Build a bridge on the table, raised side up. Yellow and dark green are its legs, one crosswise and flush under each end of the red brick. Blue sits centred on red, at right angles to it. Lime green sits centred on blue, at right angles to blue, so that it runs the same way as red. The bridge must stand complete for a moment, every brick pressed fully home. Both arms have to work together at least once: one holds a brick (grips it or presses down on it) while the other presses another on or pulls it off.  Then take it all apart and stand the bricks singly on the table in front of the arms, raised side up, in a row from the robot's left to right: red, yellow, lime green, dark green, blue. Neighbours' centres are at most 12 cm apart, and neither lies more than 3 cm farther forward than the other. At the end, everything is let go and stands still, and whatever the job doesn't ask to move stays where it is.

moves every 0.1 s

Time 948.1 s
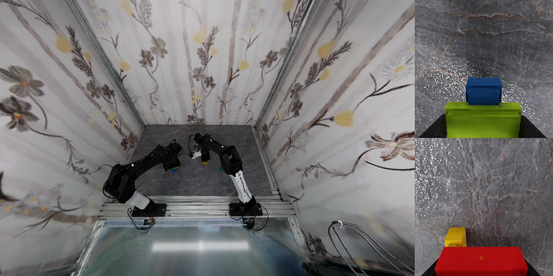C551 R497719371501600501482499598063 L440708347492599515590501545063

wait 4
R500501500499500499490
R500502500
R500503500
R501505499
R501507499498500498490
R502511498498500497490
R503516498497500497490
R505522496496500496490
R506528495495500495490
R506532494495500495490
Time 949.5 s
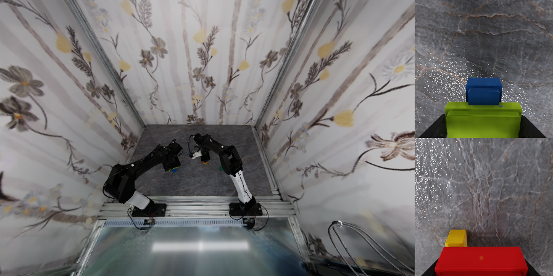C551 R497720371501600500482500598063 L440708347492599515590501545063

R507535494495500495490
R507531494495500495490
R507531494495500495490
R507531493495500495490
R507531493495500494490
R507531493495500494490
